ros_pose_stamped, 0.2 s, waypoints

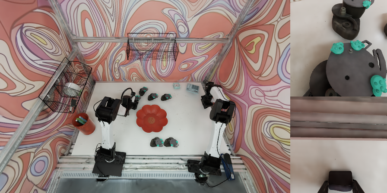R 482 -403 14, 1 -15 -99, -99 -13 1, 30. L 468 216 13, 80 -25 -55, -29 -96 0, 56. Camera -143 55 895, 61 7 -79, 10 -99 0
right_pose: {position: {x: 0.4817, y: -0.4030, z: 0.0140}, orientation: {x: 0.749, y: -0.658, z: 0.050, w: 0.053}}
right_gripper: {position: 0.0295}
left_pose: {position: {x: 0.4679, y: 0.2158, z: 0.0131}, orientation: {x: 0.870, y: -0.131, z: 0.470, w: 0.070}}
left_gripper: {position: 0.0564}

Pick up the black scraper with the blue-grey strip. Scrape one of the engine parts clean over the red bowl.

right_pose: {position: {x: 0.4833, y: -0.4023, z: 0.0184}, orientation: {x: 0.749, y: -0.658, z: 0.056, w: 0.053}}
right_gripper: {position: 0.0000}
left_pose: {position: {x: 0.4695, y: 0.2141, z: 0.0203}, orientation: {x: 0.867, y: -0.135, z: 0.475, w: 0.074}}
left_gripper: {position: 0.0161}
